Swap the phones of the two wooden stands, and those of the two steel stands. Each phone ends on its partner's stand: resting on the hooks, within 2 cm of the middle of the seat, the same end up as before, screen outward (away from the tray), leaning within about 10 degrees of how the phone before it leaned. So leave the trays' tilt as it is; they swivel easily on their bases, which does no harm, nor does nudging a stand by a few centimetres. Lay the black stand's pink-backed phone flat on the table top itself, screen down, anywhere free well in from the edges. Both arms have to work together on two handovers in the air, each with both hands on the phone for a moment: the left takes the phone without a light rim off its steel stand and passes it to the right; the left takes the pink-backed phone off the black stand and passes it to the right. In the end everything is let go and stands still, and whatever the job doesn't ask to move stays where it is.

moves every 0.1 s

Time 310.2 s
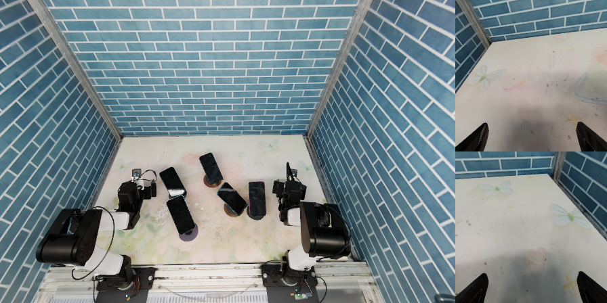C551 R578712374524544586597494476093 L405707374483538591598518510094

L506501490495507500500
L513501479490514499500
L519483468491521497500
L524468462493526496500
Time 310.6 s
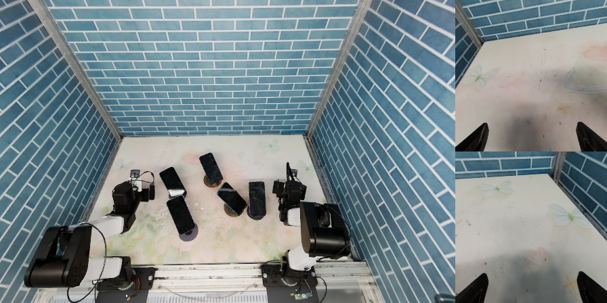C551 R578712374524544586597494476093 L407702369494541591599516499094

L529458462495528495493
L533456464494530494493
L537452470495531494486
L539444474497531494486
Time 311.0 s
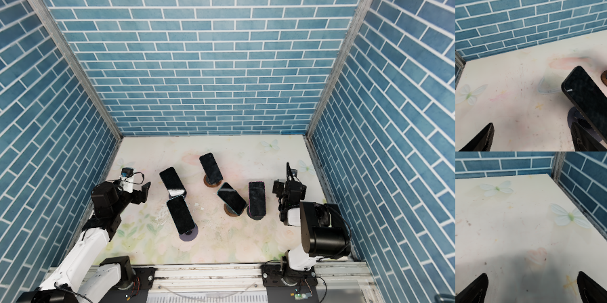C551 R578712374524544586597494476093 L414683360519539590596511475079

L545446475498531494486
L547448476498531493486
L548453478498529493486
L548454480498528494486
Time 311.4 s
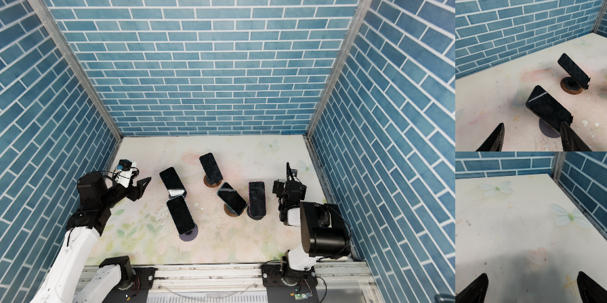C551 R578712374524544586597494476093 L425666355544536582587505451057

L551457483497528493486
L552459486496527492486
L550465488496525492486
L548469489496523492488
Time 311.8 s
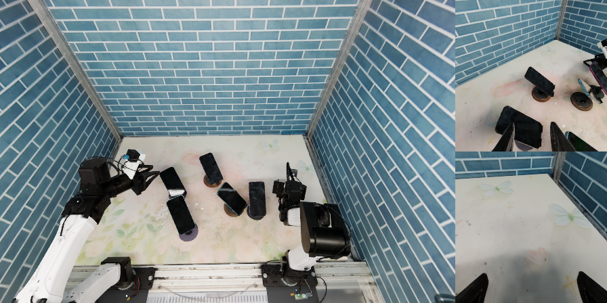C551 R578712374524544586597494476093 L440655354565536567572498431036

L539475490497519493493
L539477492497519494500
L541476494498519494500
L538477495499518495500
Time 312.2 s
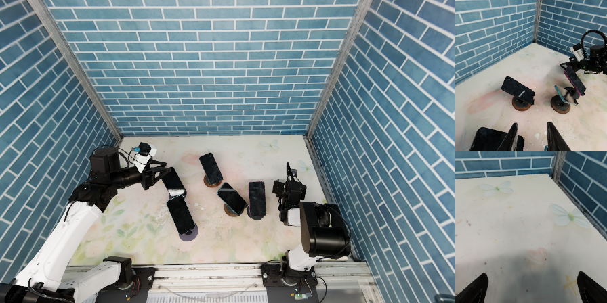C551 R578712374524544586597494476093 L452651353578535552558492419032

L539478496501519495500
L541478497503520495500
L540479497504519495500
L542484497502520495500
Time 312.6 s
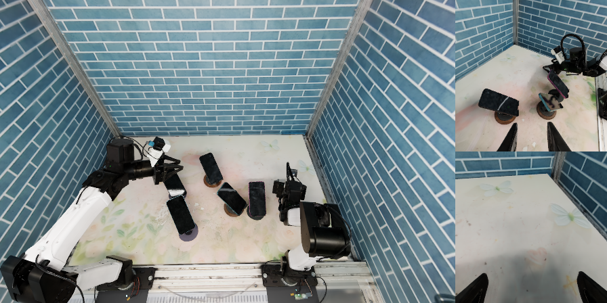C551 R578712374524544586597494476093 L464649354587534537543488411032

L543488496500521495500
L538489496500520496500
L539492496500520496500
L540494496499521496500
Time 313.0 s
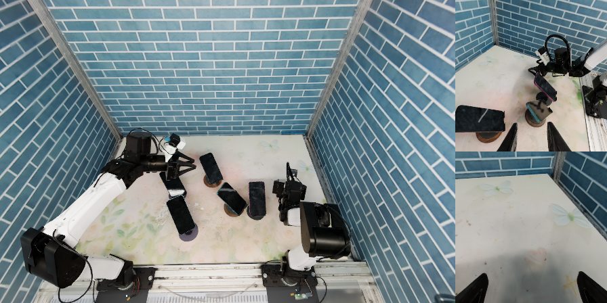C551 R578712374524544586597494476093 L476650356592533520527483405032

L538495495499520496500
L538501495498520496500
L538505495497520497500
L537505495497520497500
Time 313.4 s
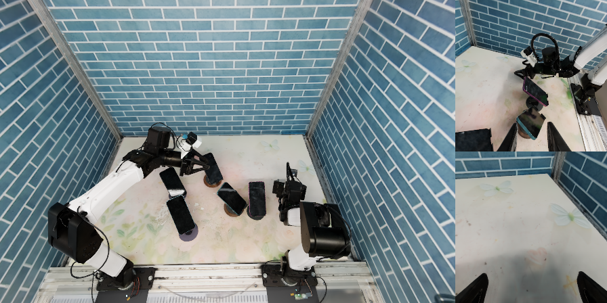C551 R578712374524544586597494476093 L487653358594532505512479403032

L538509495497520498500
L536512494496519498500
L536513495496520498500
L535517495496519498500
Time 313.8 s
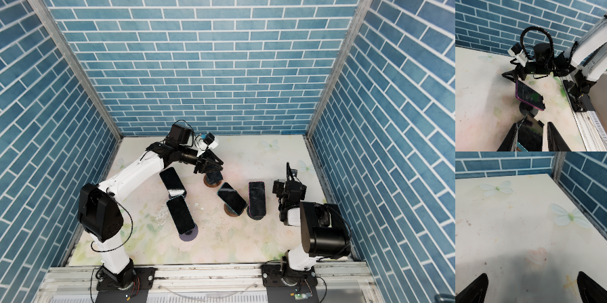C551 R578712374524544586597494476093 L501661361593533486494475403032

L533520494496518499500
L532522492496517500500
L521512490496513499500
L518513490497512499500
